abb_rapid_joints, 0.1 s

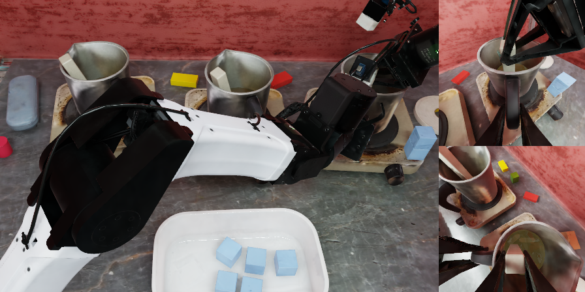R joints -4 115 101 -51 -35 -54, 476 -245 170, 38 53 -76, 83 -55 3, 23. L joints -56 136 100 11 -19 -9, 414 -206 123, 75 -52 -40, -57 -82 0, 18. Camera -85 29 599, 67 -2 -74, 0 -100 2
T_ROB_R: MoveAbsJ [-4.4,115.5,100.9,-51.4,-34.6,-53.5], vmax, fine, tool0;
T_ROB_R: g_MoveTo 22.8;
T_ROB_L: MoveAbsJ [-55.6,135.9,100.5,10.7,-19.3,-9.0], vmax, fine, tool0;
T_ROB_L: g_MoveTo 17.5;

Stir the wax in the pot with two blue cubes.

T_ROB_R: MoveAbsJ [-3.2,118.4,105.0,-46.9,-30.6,-41.7], vmax, fine, tool0;
T_ROB_R: g_MoveTo 0.0;
T_ROB_L: g_MoveTo 0.0;
